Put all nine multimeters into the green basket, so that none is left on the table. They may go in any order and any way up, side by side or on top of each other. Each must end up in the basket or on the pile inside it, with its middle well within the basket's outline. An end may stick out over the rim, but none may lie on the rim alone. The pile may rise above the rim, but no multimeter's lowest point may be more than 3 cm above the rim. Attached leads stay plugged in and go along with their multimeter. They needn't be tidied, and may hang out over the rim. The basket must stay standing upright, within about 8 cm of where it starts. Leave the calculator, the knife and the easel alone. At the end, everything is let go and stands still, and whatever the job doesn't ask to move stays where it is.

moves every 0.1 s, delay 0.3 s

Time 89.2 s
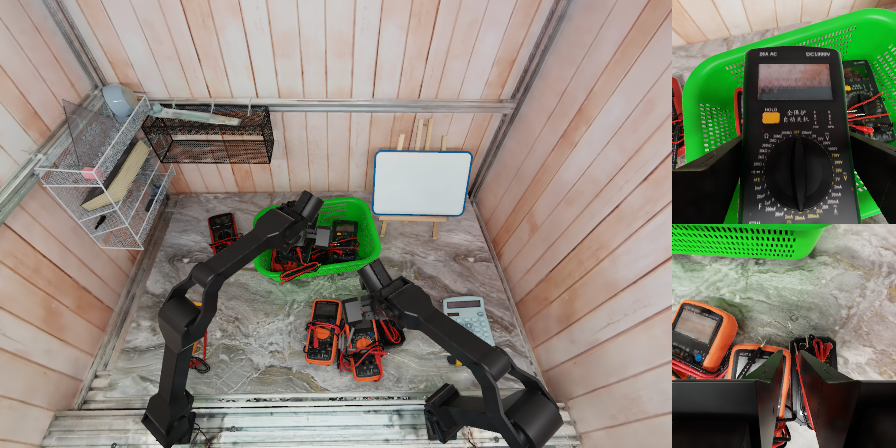C551 R528705343490590543597500523014 L476691392498581558599509491077

R508503489 L508505509
R507503488498499499500 L506505507
R507504488 L505503505
R508503488 L504502504501499500490
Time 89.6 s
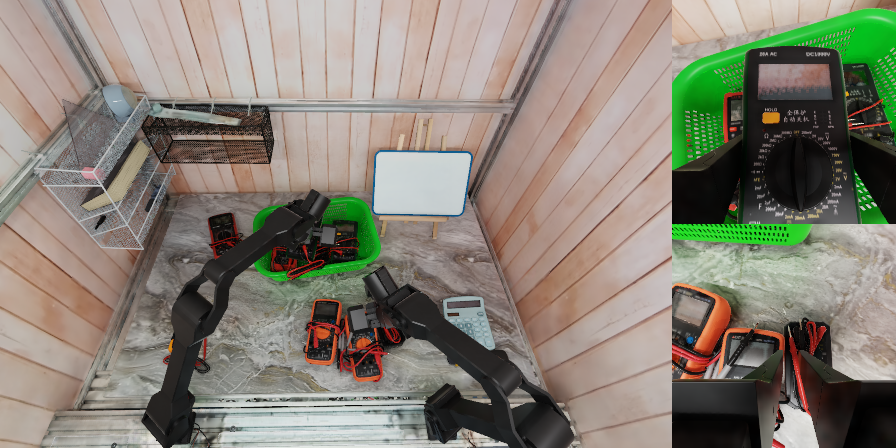C551 R531706338490590543597500523014 L480694395497582558599509492077

R508504488 L504502504
R508503488499500500500 L503502504
R508504488 L503501503
R508504487499500499500 L503501503
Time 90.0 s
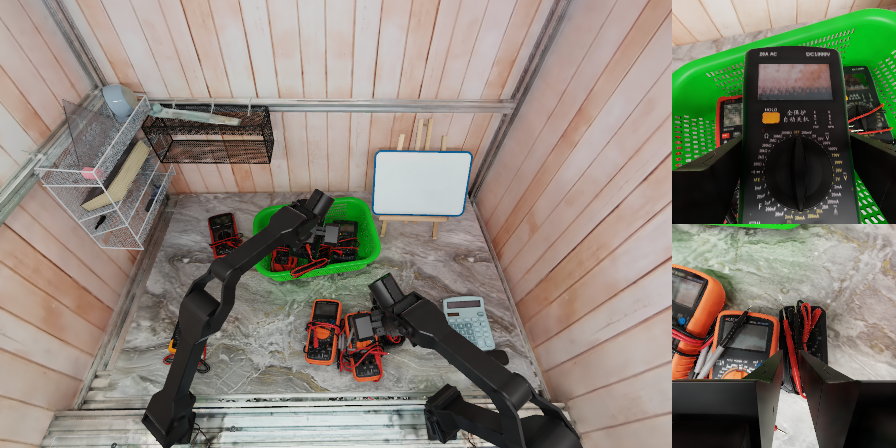C551 R535707333490591541597500524014 L482696397497581558599509492077

R508504488 L502501503
R507503488499500499500 L502501502
R508503488 L502501503
R508503488499500500500 L503501503
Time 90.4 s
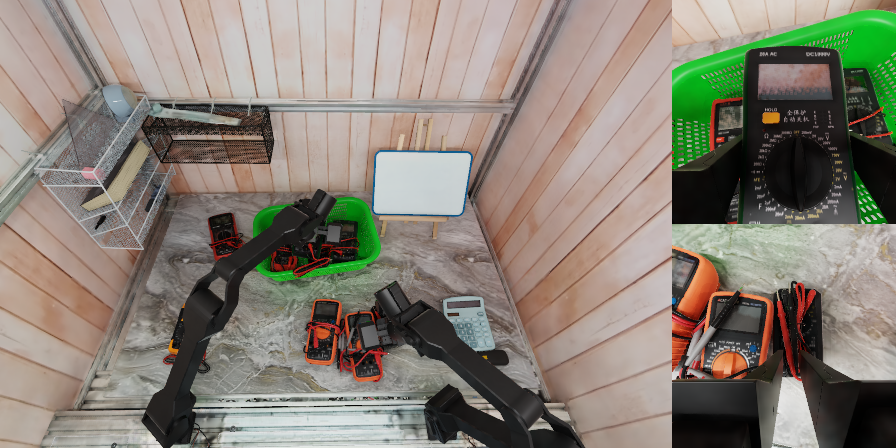C551 R538708328491591540597499524014 L483697399497581558599509492077

R508504489 L503501503
R507506490499499499500 L502502502
R507509490 L502502503
R506510490 L503502503
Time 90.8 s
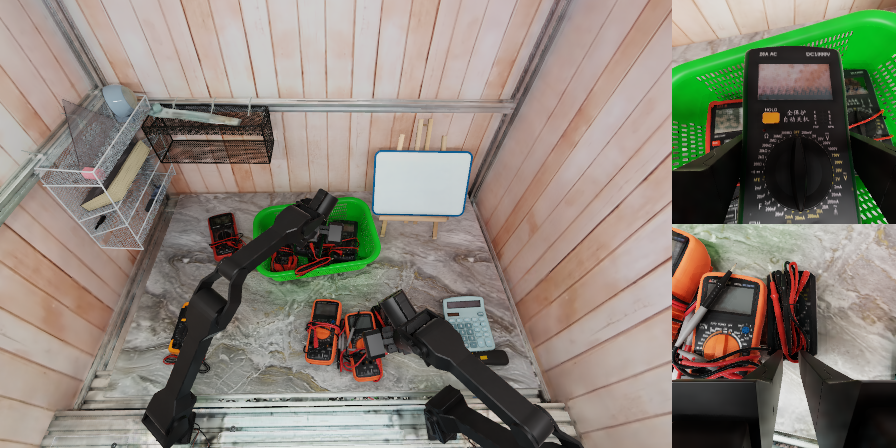C551 R541709323492592539597499523014 L484698400497581558599509492077

R505509491499500500500 L503501502
R503510494 L503501502
R502511497 L502501503
R501511499 L501501502
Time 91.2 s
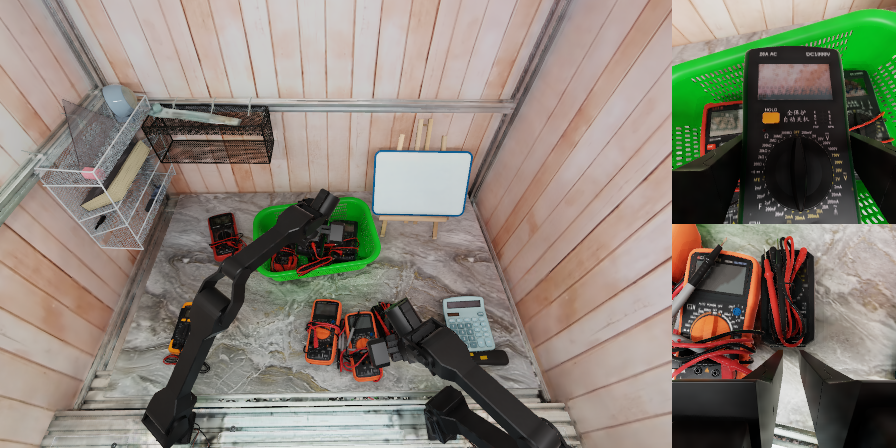C551 R543712320492592538597498525014 L485699401497581558599509492077

R500510500
R500509500
R500508500
R500508500
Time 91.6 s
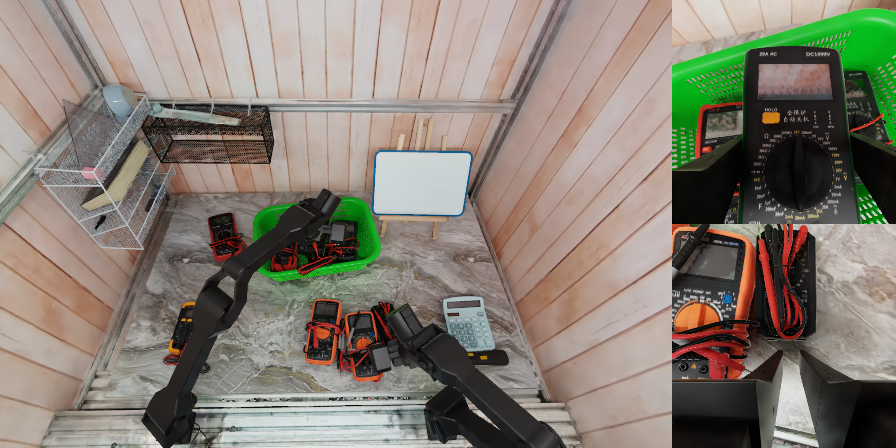C551 R544716319492592538597499524014 L485699401497581558599509492077

R500509499
R500509500
R500509500
R499507503
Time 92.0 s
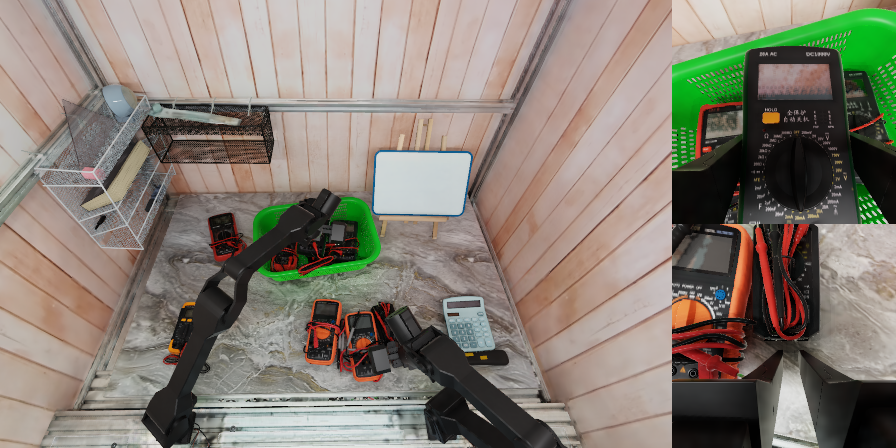C551 R544719319492592538597499524014 L485699401497581558599509492077

R498507505
R498504509
R498502510
R498500511
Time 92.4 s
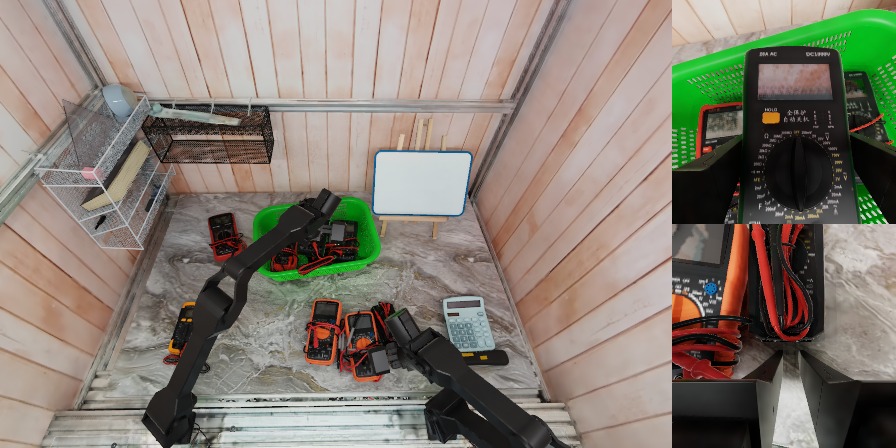C551 R544722319492592538597498524014 L485699401497581558599509492077

R498499511
R498499512
R497500511
R497500512
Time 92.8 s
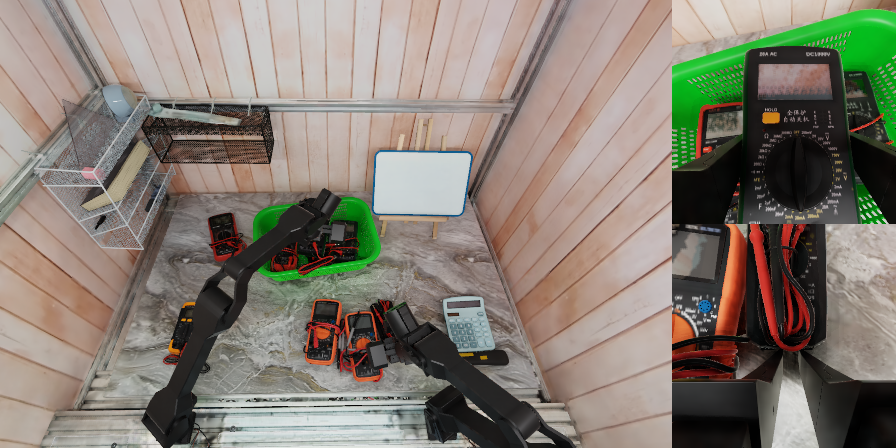C551 R543723323492592538597499524014 L485699401497581558599509492077

R498499511
R498499512
R497499512
R497500511
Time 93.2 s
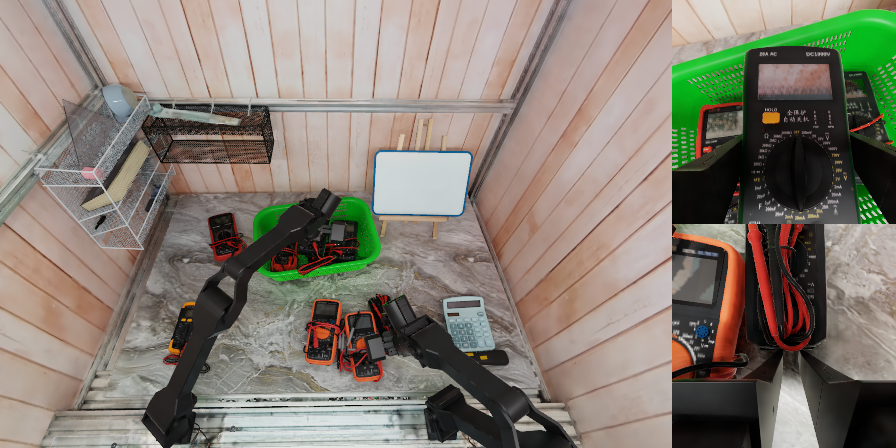C551 R542723328492592537597499524014 L485699401497581558599509492077

R498500511
R498500511
R498500511
R497499512
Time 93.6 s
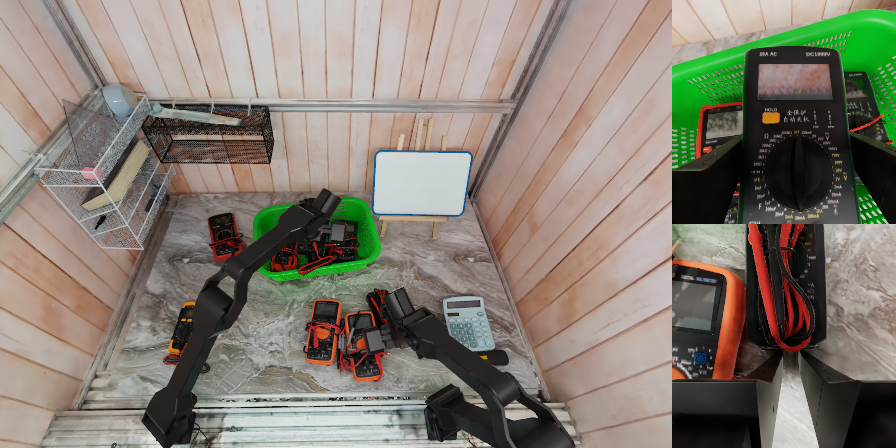C551 R542723332492592537597499524014 L485699401497581558599509493077

R497499512
R498500512
R498500511
R498500511
